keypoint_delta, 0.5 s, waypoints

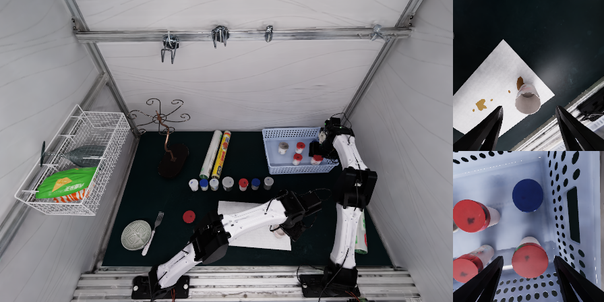R 455 839 629, 5 96 29, 99 0 -16, 76. L 221 812 274, 16 98 13, 68 -1 -74, 81. Camera 905, -1 78 62, 100 1 0

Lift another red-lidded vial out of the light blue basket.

R502507500502502495494502496 L411452486515495502501501502
